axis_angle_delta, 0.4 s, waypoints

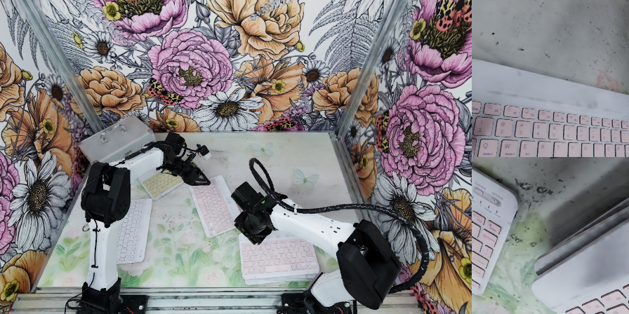R 203 -101 83, 15 22 -96, -63 -73 -27, 40. L 418 49 75, -4 -74 -67, -79 -39 47, 40. Camera -147 -66 877, 65 0 -76, -1 -100 0

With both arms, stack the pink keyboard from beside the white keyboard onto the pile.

right position: 2.7 4.7 -0.8; rotation: 0.11 -0.30 -0.95 10.7
left position: 3.2 1.1 -0.7; rotation: -0.77 -0.60 -0.21 7.8; gripper: 4.0
